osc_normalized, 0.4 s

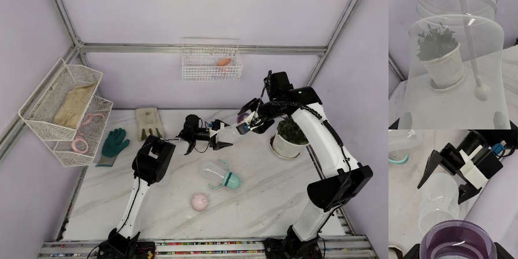R 383 -139 301, 40 41 -82, 61 55 57, 67. L 422 -104 159, -7 -100 -1, -95 8 -30, 78. Camera -143 82 870, 65 -3 -76, -2 -100 2

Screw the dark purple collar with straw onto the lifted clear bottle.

[0.039, 0.042, -0.097, -0.015, -0.001, 0.015, 0.43, 0.000, 0.000, 0.000, 0.000, 0.000, 0.000, 0.20]
